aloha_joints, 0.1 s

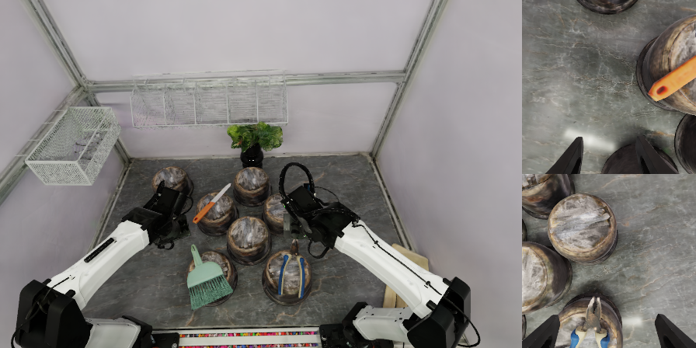R joints 38 71 68 -63 21 38, 257 -180 199, 53 -3 -85, -8 -100 -1, 88. L joints -24 77 60 -50 -17 -38, 298 224 132, 42 10 -90, 30 -95 3, 49. Camera -135 -46 893, 66 -1 -76, -5 -100 -2
[-0.412, 1.351, 1.043, -0.877, -0.291, -0.660, 0.53, 0.667, 1.235, 1.190, -1.092, 0.373, 0.664, 0.95]

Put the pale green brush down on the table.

[-0.489, 1.425, 1.178, -1.138, -0.203, -0.817, 0.52, 0.762, 1.325, 1.346, -1.361, 0.338, 0.873, 0.94]
